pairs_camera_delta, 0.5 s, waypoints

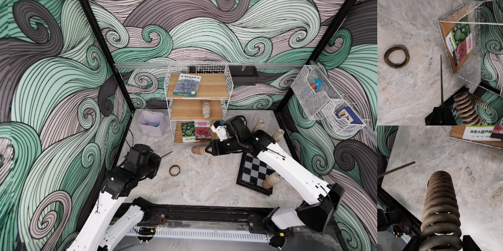R 104 113 715, -59 29 76, 79 2 61, 43. L -136 155 704, 30 -7 95, 28 -95 -15, 3. Camera 897, -2 -62 -79

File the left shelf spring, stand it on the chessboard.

R: position x=+30 y=+61 z=-36 rotation rx=-18.0 ry=-18.3 rz=-1.5 grip=-21 | L: position x=+50 y=+41 z=-46 rotation rx=-5.7 ry=+11.0 rz=+22.1 grip=-3
